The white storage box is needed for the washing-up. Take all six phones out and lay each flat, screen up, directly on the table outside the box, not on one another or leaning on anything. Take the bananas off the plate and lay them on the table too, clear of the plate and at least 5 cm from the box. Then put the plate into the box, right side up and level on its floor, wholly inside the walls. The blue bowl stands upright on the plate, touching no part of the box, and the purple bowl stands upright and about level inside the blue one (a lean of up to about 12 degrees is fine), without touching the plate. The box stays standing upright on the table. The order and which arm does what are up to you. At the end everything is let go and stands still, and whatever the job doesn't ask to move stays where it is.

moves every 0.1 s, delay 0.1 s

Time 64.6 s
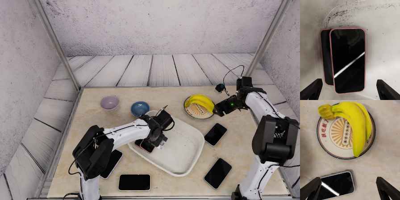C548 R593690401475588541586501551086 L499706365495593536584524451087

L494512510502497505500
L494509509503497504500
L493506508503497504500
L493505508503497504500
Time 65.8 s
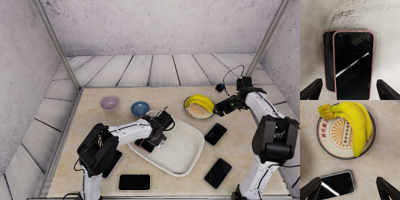C548 R593690401475588541586501551086 L497708368490592538584528454087

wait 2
L502506501
L503510503500501500500
L504512504
L503511503
L502509502
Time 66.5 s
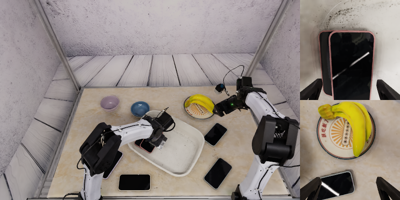C548 R593690401475588541586501551086 L498712369490592538584528454087

L500510501
L499512499
L498514498
L498512498
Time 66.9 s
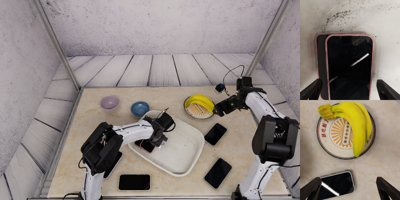C548 R593690401475588541586501551086 L499714369491592539585528455087

L498509498
L498506498
L498504498
L497504498
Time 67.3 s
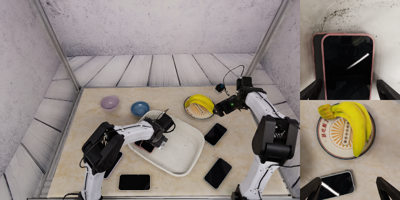C548 R593690401475588541586501551086 L499715370491592539585528455087

L497504497
L498504498
L499502499
hold
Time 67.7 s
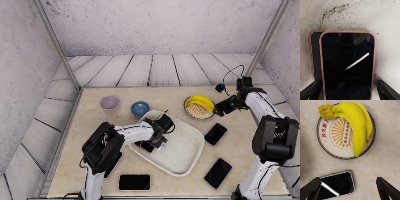C548 R593690401475588541586501551086 L498716369490592539584528454087

hold
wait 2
L500500499500501500473
L500500499500500499473
L500500499500500499486
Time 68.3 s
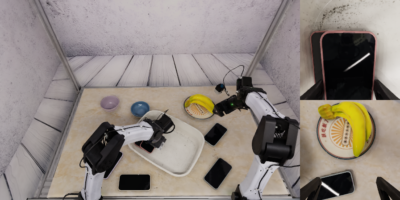C548 R593690401475588541586501551086 L498716369490592539584528454075

L500500499500500499486
L500500499500500499486
L501490500
L502480502501500498490
L500467502
L498454503
L495442506501500495490
L492434509502500493490
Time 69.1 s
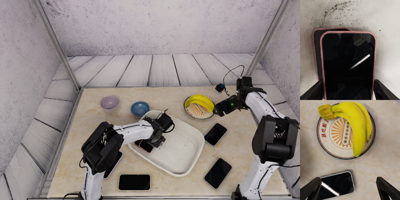C548 R593690401475588541586501551086 L496712369488593536584528453075

L487434510502501491490
L482439510501501492490
L478447509500502492490
L476452510500503492490
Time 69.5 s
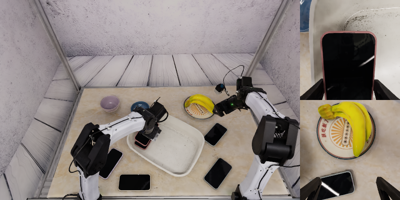C548 R593690401475588541586501551086 L490698373493594535586523455075

L473456511500503491490
L473458513501503491490
L473462515502504490490
L473467516503505490490
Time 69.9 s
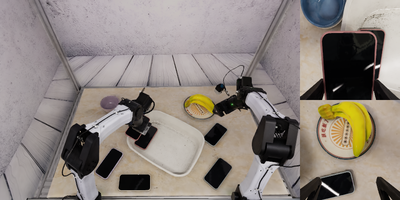C548 R593690401475588541586501551086 L476693377497596529588516455075

L473474517503505490490
L474480517504505490490
L476488517504505490490
L478495517504506490490
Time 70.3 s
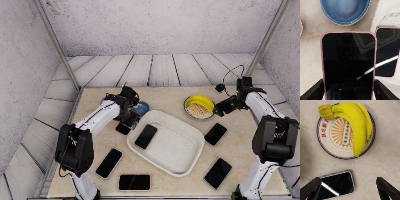C548 R593690401475588541586501551086 L463694382502596527589510456075

L481501516504506490490
L483506517504506490490
L487513518504506490490
L489520519503506491490
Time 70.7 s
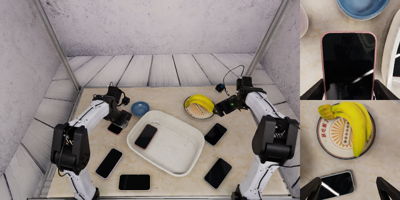C548 R593690401475588541586501551086 L454698384508596526589505455075

L494525519503505492490
L497525518503505492490
L502520517505504493490
L504515516505504493490
